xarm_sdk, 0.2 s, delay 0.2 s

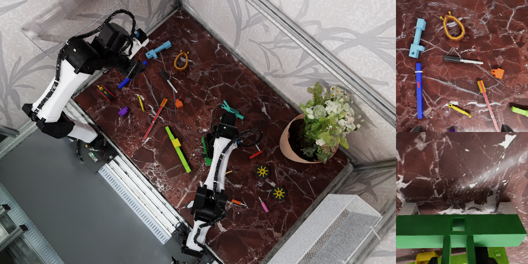R 325 -71 75, -24 13 -96, -58 -82 3, 38. L 330 306 325, 50 -1 -86, 0 -100 1, 60. Camera 179 -152 1166, 15 15 -98, 71 -70 0
right.set_servo_cartesian([324.8, -71.0, 74.6, 178.1, 16.1, -35.8])
right.set_gripper_position(340)
left.set_servo_cartesian([329.6, 306.1, 324.5, 179.6, -30.2, -0.1])
left.set_gripper_position(547)

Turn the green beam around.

right.set_servo_cartesian([321.4, -66.1, 74.6, 180.1, 15.2, -35.3])
right.set_gripper_position(329)
left.set_servo_cartesian([329.6, 306.1, 324.4, 179.6, -30.1, -0.1])
